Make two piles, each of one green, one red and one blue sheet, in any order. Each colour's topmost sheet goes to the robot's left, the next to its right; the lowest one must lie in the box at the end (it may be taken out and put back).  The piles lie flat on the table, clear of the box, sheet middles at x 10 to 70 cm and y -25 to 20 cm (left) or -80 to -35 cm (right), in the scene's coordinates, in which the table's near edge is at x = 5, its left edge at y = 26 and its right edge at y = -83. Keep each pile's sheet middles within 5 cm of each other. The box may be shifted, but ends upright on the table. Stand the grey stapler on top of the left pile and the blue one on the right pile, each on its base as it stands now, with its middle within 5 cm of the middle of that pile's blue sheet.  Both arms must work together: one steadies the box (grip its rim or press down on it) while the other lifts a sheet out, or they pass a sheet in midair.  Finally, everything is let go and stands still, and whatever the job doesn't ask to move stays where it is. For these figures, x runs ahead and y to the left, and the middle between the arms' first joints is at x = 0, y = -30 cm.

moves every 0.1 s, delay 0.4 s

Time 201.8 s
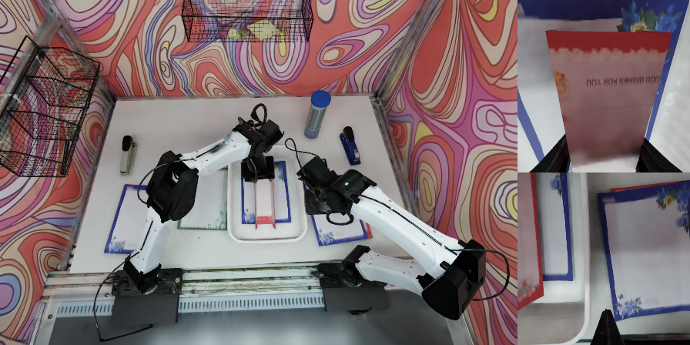C561 R548692329498596527600500505000 L507712359518598499598482506050

R454504502500501497500 L497490499500500501524
R438508503500503495500 L494479500
R425510504501505495500 L487456501
R420511506503508496500 L480434503
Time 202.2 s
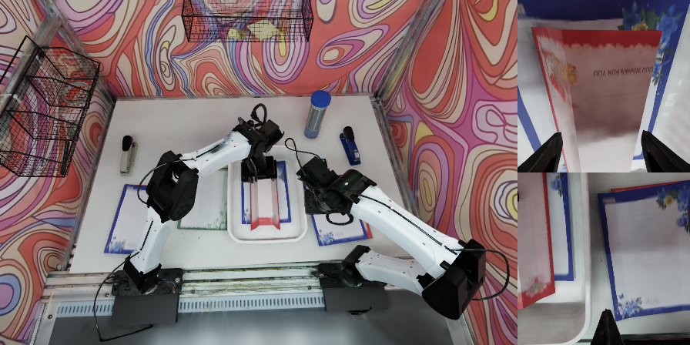C561 R545692329498596527600501506000 L507712359517598499598483506089

R418511507504509496500 L457431505502501498500
R419512506503508495500 L436434502502503497500
R422514504503508494500 L418453499502504498500
R428515502502507493500 L413473497501505498500
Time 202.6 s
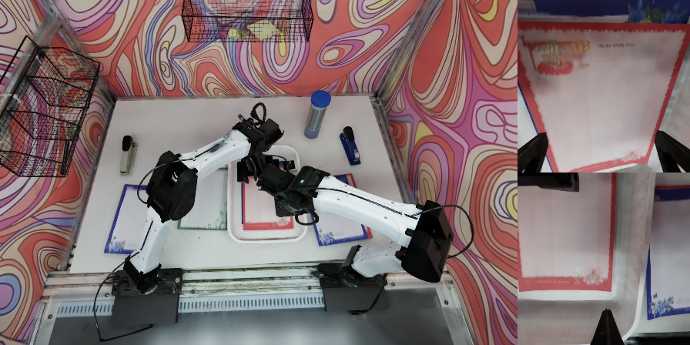C561 R522694328503597524599494509000 L505707359515599498599485507090

R437517500501505493500 L416492496501507498500
R444519499500504492500 L422501498501509497500
R463518498500503492500 L433506502503510496500
R477517497500503491500 L442508505505510495500
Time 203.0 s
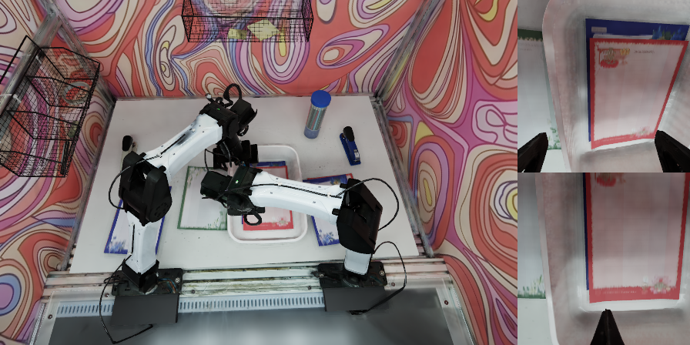C561 R490697330504596527600494505000 L480694361515599500598485511090

R497514495500502491500 L461507505507510495500
R506511496500502491500 L475504504507509495500
R511510496500501492500 L491496505507508495500
R509510497500501493500 L501489505507507495500
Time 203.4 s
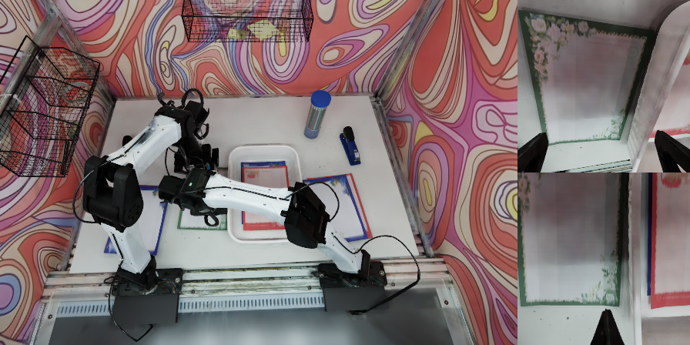C561 R470700331504596527600495503000 L453700359514599495599487511090

R506511497500500494500 L505486505507505496500
R505511497501500494500 L504486503506504496500
R504510498501500495500 L504486502505503496500
R503508498500500496500 L503486501504503496500
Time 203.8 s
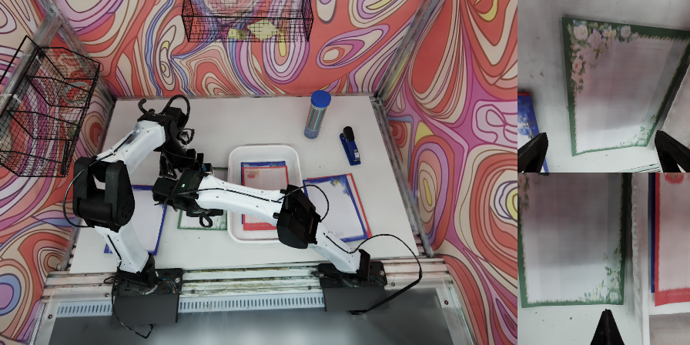C561 R470700330507596527600492501000 L446704359514599495599486506090

R502503499 L503488501504502497500
L502493500502501498500
L501497500
hold
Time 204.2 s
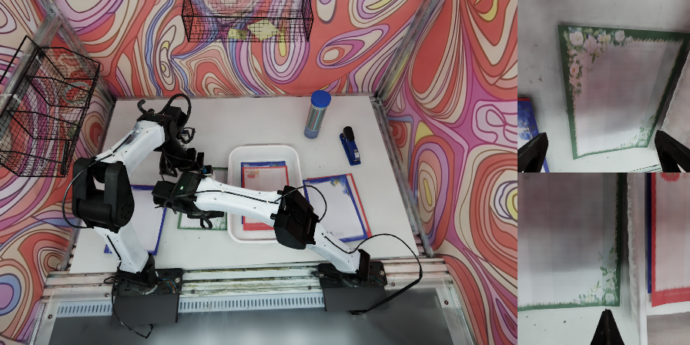C561 R471703329512596527599488501000 L446703360516599498599484503090

hold
hold
L501504500
L503507501
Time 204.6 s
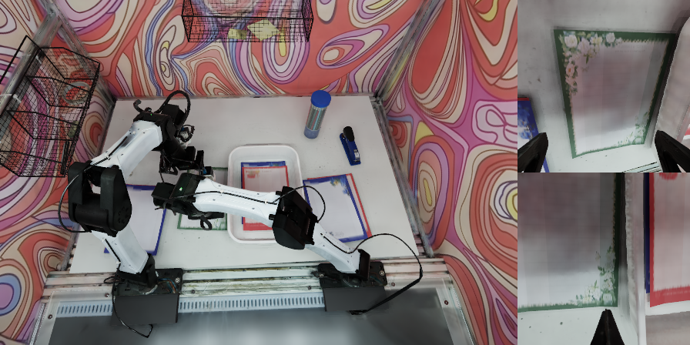C561 R472703329513595527599487501000 L447700360518598500598482502090

L508516501500501500500
L512525501
L513539501
L515548502
L511548504
L507542505
L505531507
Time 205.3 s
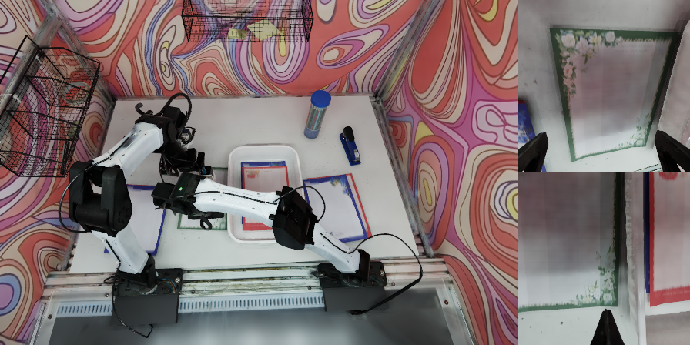C561 R472703329512595527599487501000 L448705360518598500598482500090

L505524506
L504520504
L504519502
L503517500
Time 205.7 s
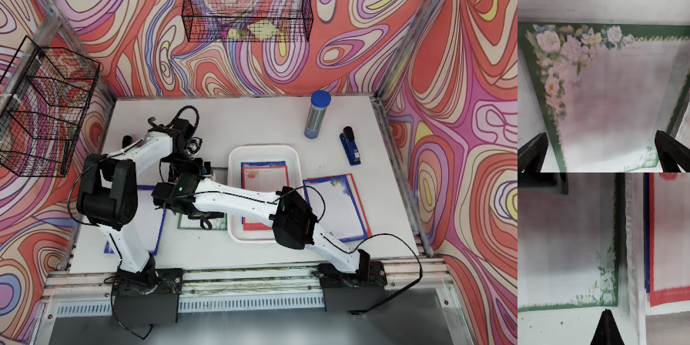C561 R472703329512595527599487501000 L450717359518598498598482500090

L503517499
L502514498
L502512497497499501500
L498511497497499501500
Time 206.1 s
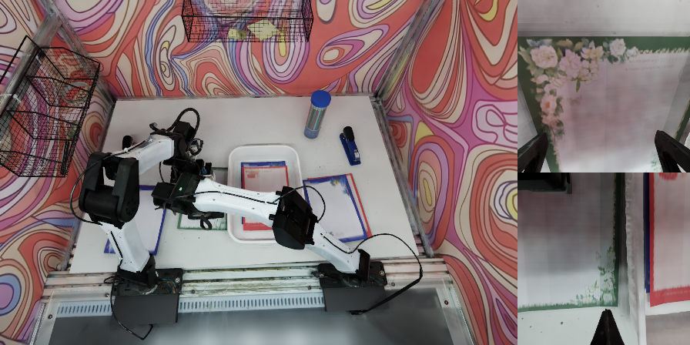C561 R472703329512595527599487501000 L450720361518598501598482500090

L494511497497499501500
L489511497497499501500
L485511497497500501500
L484510497497500501500
